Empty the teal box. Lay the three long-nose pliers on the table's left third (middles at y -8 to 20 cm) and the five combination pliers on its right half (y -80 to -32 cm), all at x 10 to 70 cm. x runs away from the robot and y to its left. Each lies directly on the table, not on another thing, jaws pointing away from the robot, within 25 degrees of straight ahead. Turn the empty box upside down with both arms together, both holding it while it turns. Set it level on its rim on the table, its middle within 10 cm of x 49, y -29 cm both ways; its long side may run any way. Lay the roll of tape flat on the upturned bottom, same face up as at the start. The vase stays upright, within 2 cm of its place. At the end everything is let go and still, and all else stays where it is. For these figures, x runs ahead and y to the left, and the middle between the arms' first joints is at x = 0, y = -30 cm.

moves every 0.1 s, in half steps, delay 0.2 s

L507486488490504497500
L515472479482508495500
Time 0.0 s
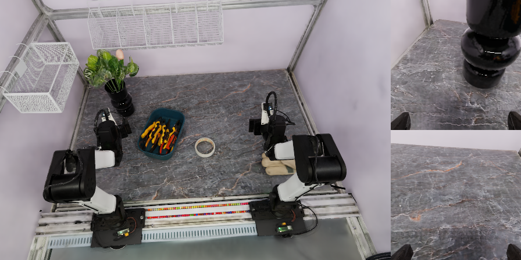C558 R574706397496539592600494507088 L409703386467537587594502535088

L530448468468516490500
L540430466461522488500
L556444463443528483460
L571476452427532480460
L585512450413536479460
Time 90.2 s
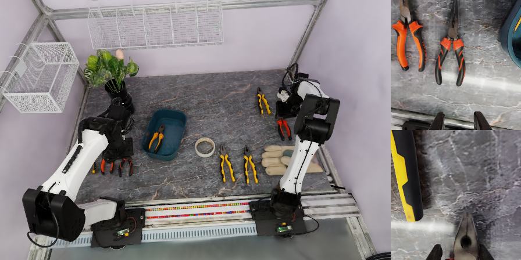C558 R602721406488599511599511505033 L432693339489599512598508520025

R415354486510508509500
R379352480513512513491
R363360479513514515491
R355388474513516515495
R353418470509518513500
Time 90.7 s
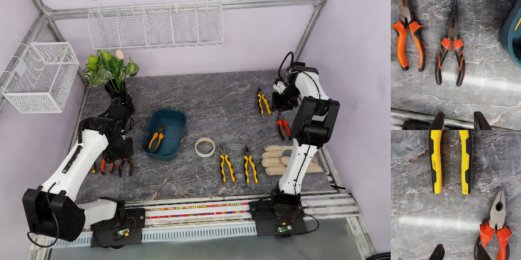C558 R589703404484598512599515505026 L432693339489599512598508520025

R351444468507520512500
R349460470507520510500
R353468478511522511500
R355468484515522511500
R356464488517522511500
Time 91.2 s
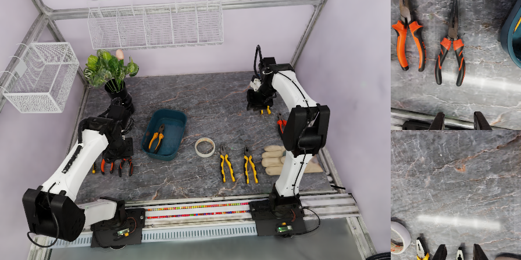C558 R557694396478597512598522502024 L432693339489599512598508520025

R358462493518524509500
R358460495519524511500
R356462494519524511500
R354464500519524511500
R351466506517524511500
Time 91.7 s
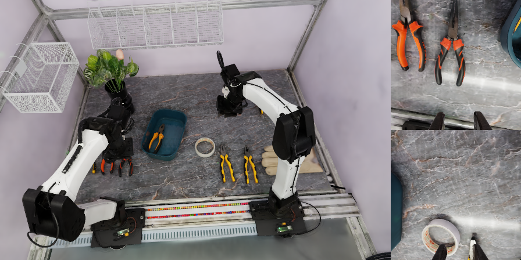C558 R526694388474596514596526499024 L432693339489599512598508520025

R349476508515524511500
R352480504513524511500
R352480500515524511500
R350476500515524513500
R362476499513524511500
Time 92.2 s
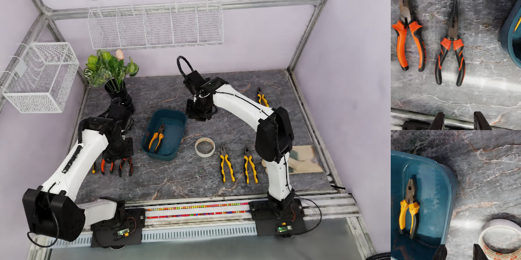C558 R494693383470594519595531496024 L432693339489599512598508520025

R376478502511522511500
R408482501510520507500
R432486502508518502500
R468486506508516500500
R491486510508514498500
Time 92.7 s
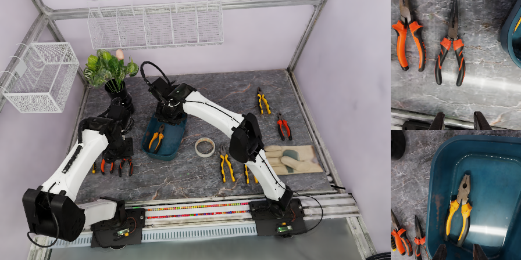C558 R466692380465590525592538493024 L432693339489599512598508520025

R510488509506512496500
R507484512508510498500
R503482514508508500500
R499482516510508503500
R497482514508506502500
